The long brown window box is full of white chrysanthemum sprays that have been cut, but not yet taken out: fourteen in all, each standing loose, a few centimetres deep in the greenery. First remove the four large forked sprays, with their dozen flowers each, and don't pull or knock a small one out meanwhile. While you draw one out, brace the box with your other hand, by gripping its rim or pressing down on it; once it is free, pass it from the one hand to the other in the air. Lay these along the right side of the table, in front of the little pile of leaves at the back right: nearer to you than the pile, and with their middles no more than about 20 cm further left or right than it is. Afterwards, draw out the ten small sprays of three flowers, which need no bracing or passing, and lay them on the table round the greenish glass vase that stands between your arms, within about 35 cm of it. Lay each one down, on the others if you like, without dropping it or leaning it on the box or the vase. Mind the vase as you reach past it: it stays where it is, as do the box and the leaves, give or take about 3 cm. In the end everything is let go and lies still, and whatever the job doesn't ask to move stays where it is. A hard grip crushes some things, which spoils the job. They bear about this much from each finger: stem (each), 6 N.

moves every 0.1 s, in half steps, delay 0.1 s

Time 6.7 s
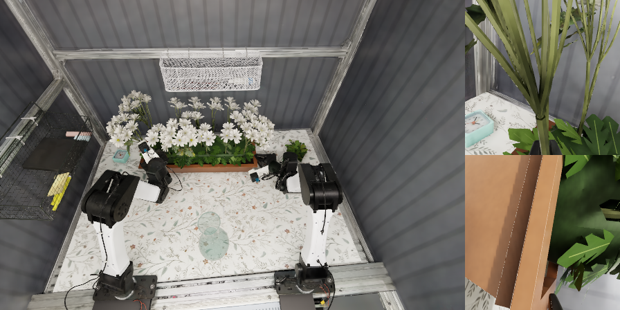C551 R532695411434523572482403514010 L412674405447498585584483552005

L503490499501500503500
L506478502503500503500
L503464497503500508500
L501452492503500512500
L500438489507500509500
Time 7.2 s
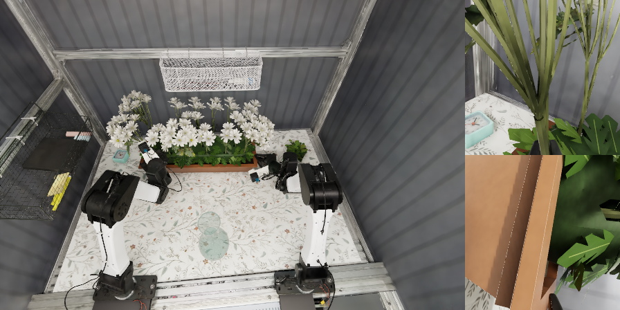C551 R532695411434523572482403514010 L413674405448497585584485551005

L497428488510498507500
L496420489514498502500
L492418488517496501500
L493428491515496500500
L492442492511496500500
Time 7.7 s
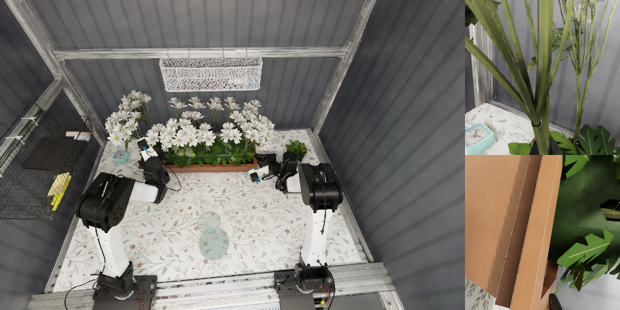C551 R532695411434523572482403514010 L413668404449494586586487550005

L494450493509496499500
L494446493510496498500
L494444493510496498500
L494450493510498498500
L495456496509498499500
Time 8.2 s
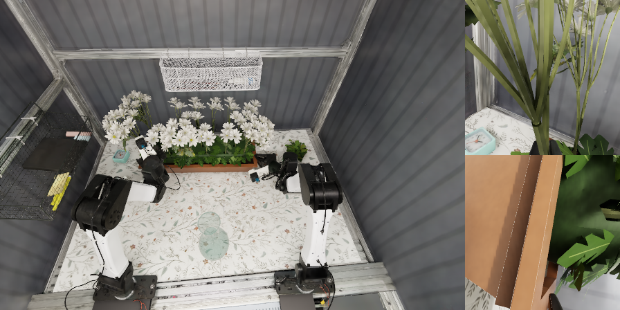C551 R532695411434522572482403514010 L413664403449493585585486550005

L497462497509498499500
L494466498507498499500
L495464496507496499500
L495464496509498499500
L497466497509498499500
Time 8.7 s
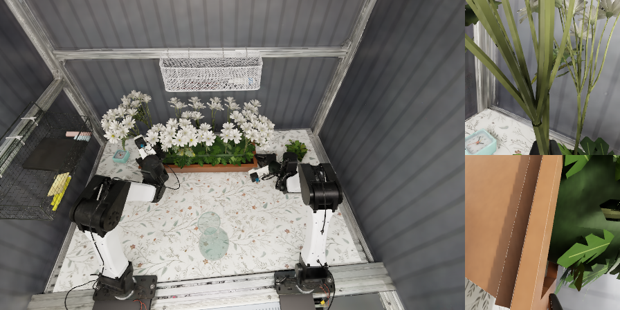C551 R532695411434522572482403514010 L412663403448493585585486551005

L498474499507498499500
L499482502
L501486503
L501490503
L502496501
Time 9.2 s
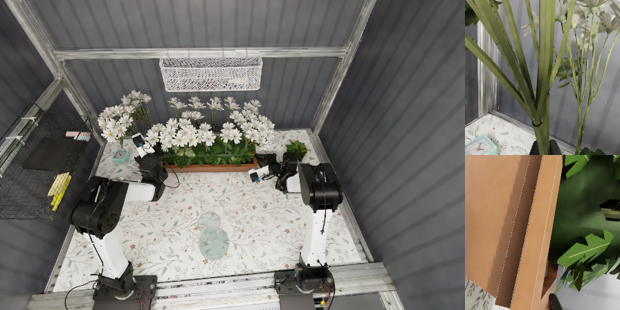C551 R532695411434522572482403514010 L412659403447491584584484551005

hold
hold
R501502498497500501520 L519482460499516506500
R500502500497500501520 L538466421497532512500
R532482477494500508512 L558456396494546513500
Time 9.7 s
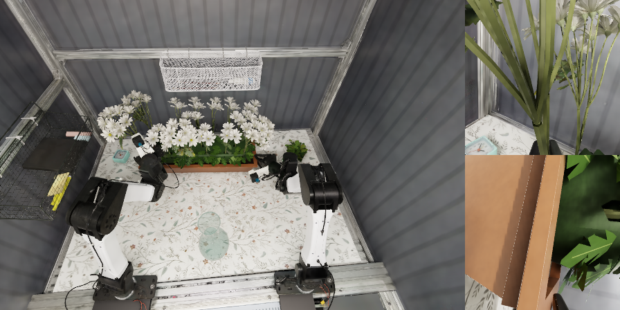C551 R532697410434524571483403517023 L412658400449490585585485550005

R566454459494502515500 L570452402496554514500
R545426430486498527500 L583468429492560514500
R512406422482494536500 L586496448482564516500
R460402415478484541500 L588512462478564517500
R433410413472480545500 L593516466477566514500
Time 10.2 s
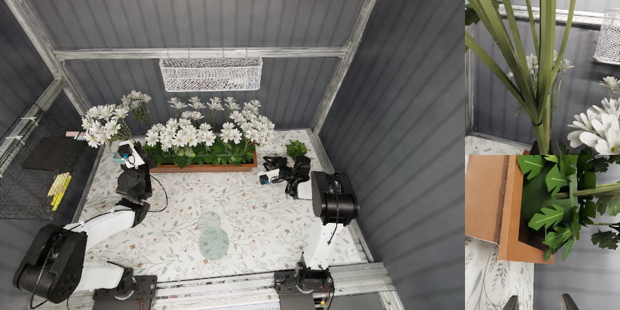C551 R538685397431521570500404529029 L421639379479481596597488519005

R427418412468480545500 L593520466475568513500
R428420410464480543500 L593524466476568511500
R431420412460480542500 L594524464476568511500
R433418413458482541500 L594520464476568509500
R433422413457480540500 L587510464477566508500
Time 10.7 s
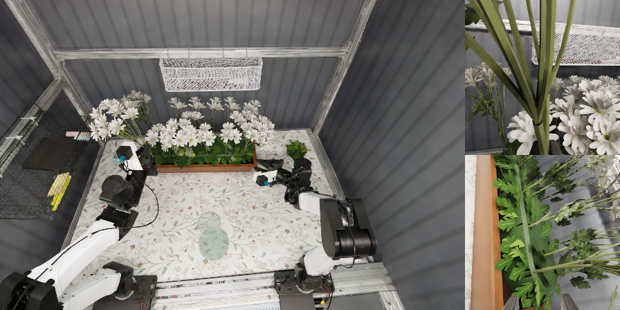C551 R526668380420514558519414547029 L434632371513483598599495486005

R433428413453480539500 L585494460482566506500
R435430413449480537500 L582486457485566504500
R435428413448480534500 L583488453485566504500
R437428414446480534500 L583488453483566504500
R437426419445482531500 L582486450483566504500
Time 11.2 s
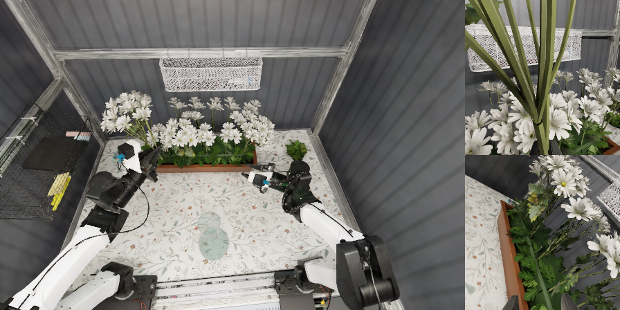C551 R512651360410506543529435571029 L446625363548487587587499451005

R438422426444484528500 L579482449485564504500
R435410433446484529500 L575482447485564504500
R435398444446488529500 L575482447485564504500
R432392451446488529500 L574486449484564506500
R427388467444490530506 L574488449484564506500
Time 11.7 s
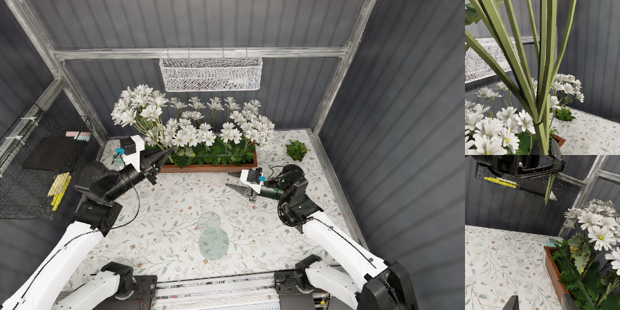C551 R496635340403501523522474594029 L460614352578489561562502421005

R424382478444492530506 L575488447484564506500
R448414499460500522500 L574484445484564506500
R474450515475506513500 L574482445484564506500
R493478521489510506500 L551496461485548504500
R496482520498508504500 L533512479485530504500
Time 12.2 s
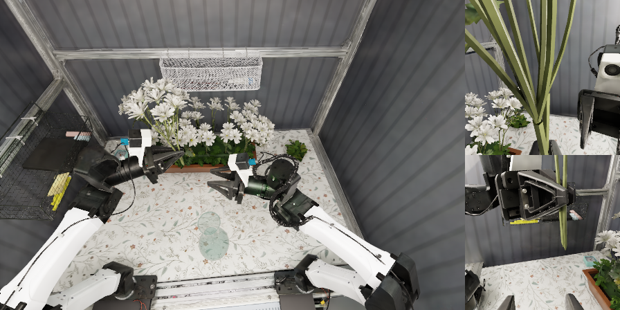C551 R487623334402496517517501599035 L470606343594491532533504406005

R496478520505508504500 L517526492483516504500
R497476518509508504500 L513524501483510504500
R498476514509506504500 L511524505484508502500
R499478508509504504500 L510522507484506502500
R499484502509502504500 L510520507486504503500
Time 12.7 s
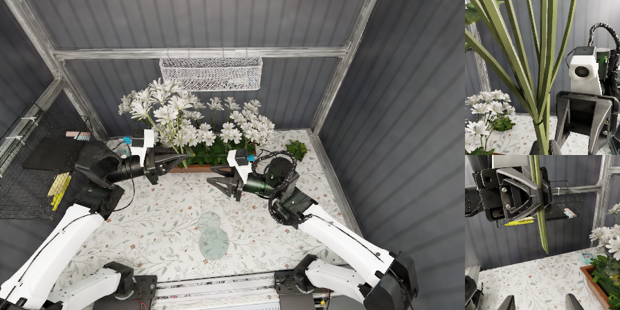C551 R487622337402496520520504598035 L472606341597493524524502403005

R499490502508500501500 L507514505490502502500
R500496500 L504508502
hold
hold
hold
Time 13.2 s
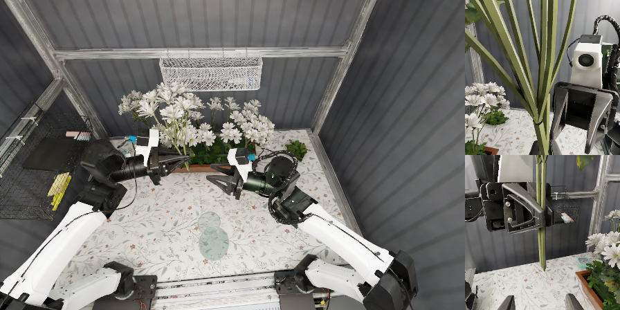C551 R487620337402494521521501598035 L473609342597495523523497403005

hold
hold
hold
hold
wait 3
R473502512502504496500
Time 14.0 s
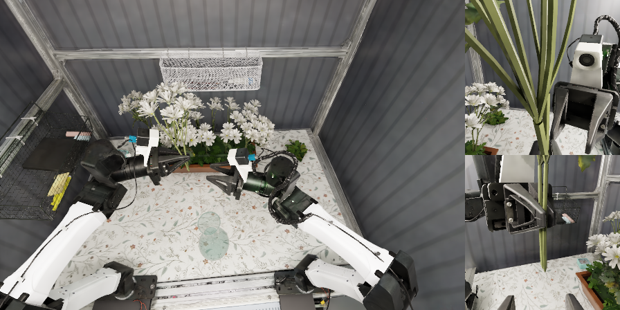C551 R487620337402494521521500598035 L473609342597495523523497403005

R451504523503506493500
R445504527504508491500
R450506524503508493495
R461504520502508494495
R463502515500506496500
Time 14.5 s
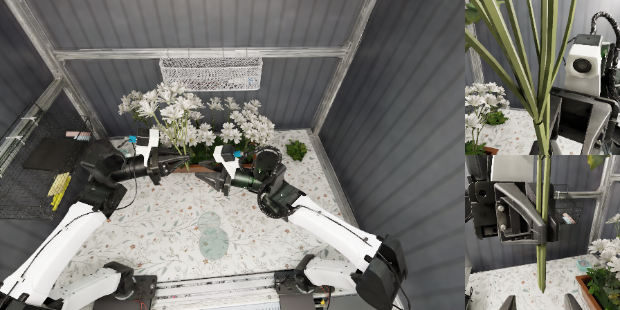C551 R478620340402496520520497598032 L473609342597495523523497403005

R468502513500504496500
R474502510
R478504510
R483506508
R484506506
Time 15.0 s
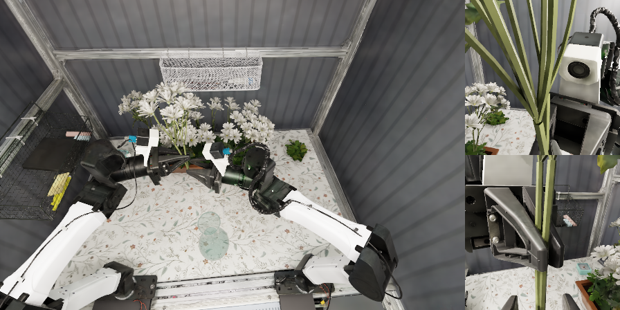C551 R472619341402497520520496598030 L473609342597495523523497403005

R484506506497502497500
R480508507
R484508506
R489510504
R495506502
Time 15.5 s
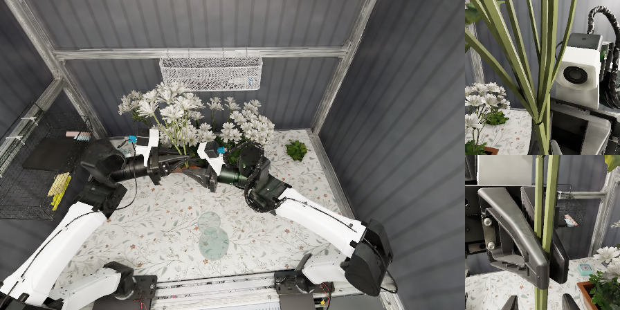C551 R470619342402498519519497598030 L473609342597495523523497403005

R497504503
R497504503
R498506504
R498506504
R498506504
R499504502
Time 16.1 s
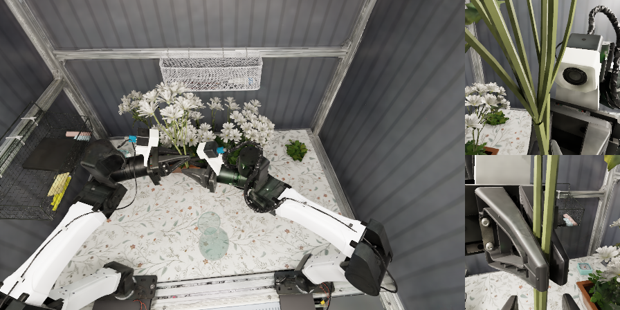C551 R469620342402498520520497598030 L473609342597495523523497403005

hold
hold
hold
hold
R499498497502500501476
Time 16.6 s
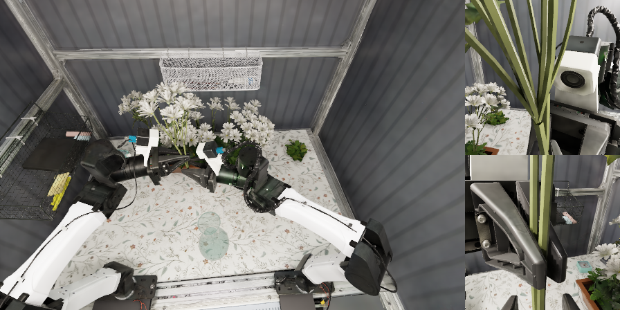C551 R469620342402499521521497598030 L473609342597495523523497403005

R500500500502500501476
R500500500500500500489
hold
hold
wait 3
L499498497500502500530
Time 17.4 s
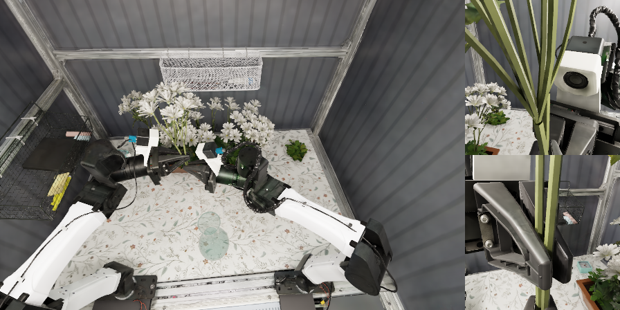C551 R469620342402499521521497598004 L473609342597495524524497403005

L500498500500502500530
L500500500500500500517
hold
L499504502
L499504502
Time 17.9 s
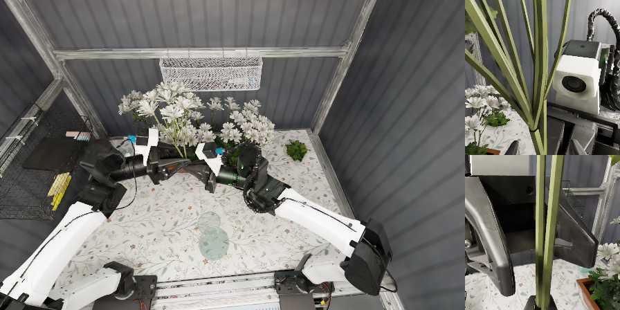C551 R469620342402499521521497598004 L473608342597495524524498403034

R535504504501516498500 L466512498498480504500
R568508509500532496500 L433520499496458509500
R600518510497544492500 L460552522493454510500
R616524513497552492500 L503588558491456511500
R618546518490554487500 L546628596482464512500
R616572519484554482500 L560648619479464513500
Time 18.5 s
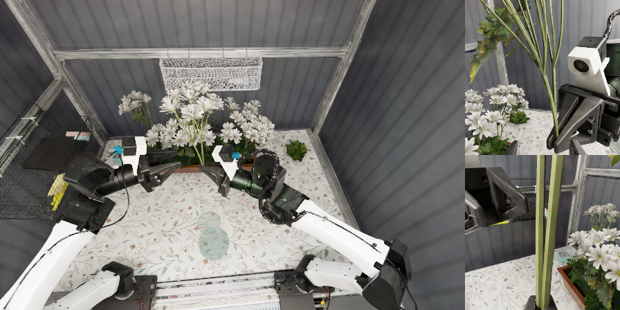C551 R483620342408500539539497592004 L469609340592494539539503408034

R615594517476554479500 L555634620486462512506
R616604513473552477500 L551610609497462507506
R618608509469552480500 L549582595507464505505
R619608507468552482500 L551580594507464503500
R617610507468552484500 L550588596505464504500
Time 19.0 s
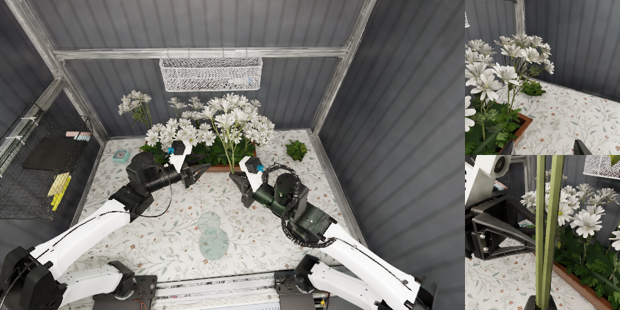C551 R504632343425514565565501576004 L484636359584508553553496416040

R617610507468552484500 L550592596503464503500
R618610509467552486500 L549590593504466502500
R621610508465550485500 L549580593506466501500
R620610510465550485500 L553564595511466494505
R618608509465546485500 L555556595515466489505
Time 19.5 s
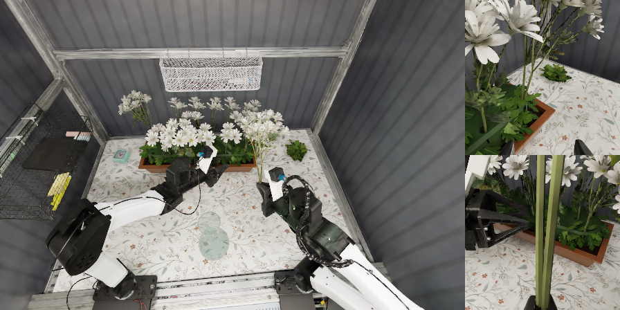C551 R527647344450530581586506551004 L497659375574516566567497426042

R613614511464542482500 L555556595522466483500
R612612513464540482500 L555558595527466477500
R600608510461534483500 L530530567524474480500
R589606510459526484500 L508500538518482484500
R576608506455520487500 L490470513513488486500
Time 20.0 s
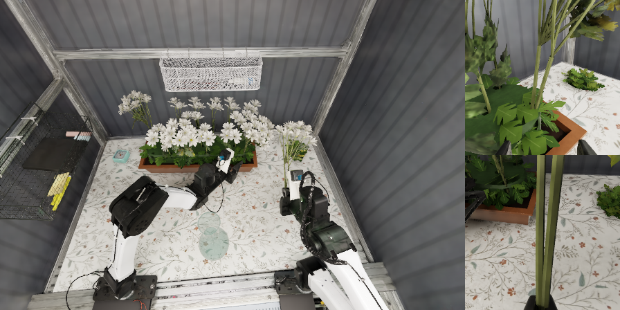C551 R551664349483551584598504517004 L509676391563507577577500437045

R567608501455518489500 L492464509512492488500
R556606491452516495500 L493480506506494492500
R550602485453514497500 L496488505504496495500
R547598481452514501500 L497494503
R544594480454514502500
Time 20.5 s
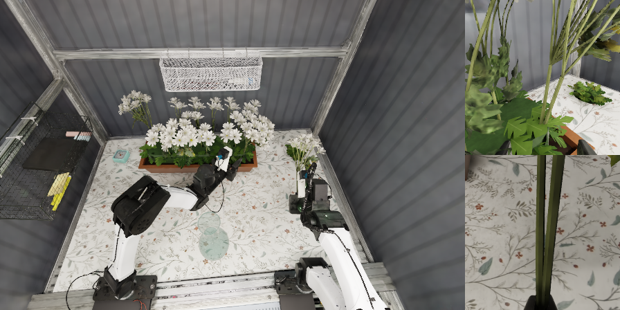C551 R566683351501575566600500498004 L508671392560500580580500440045

R542590479455516504500
R541582481456516507500 L500506500
R542574483457518508500 L502506501
R542572488459518510500 L502506501
R528570490466512509500 L503506499
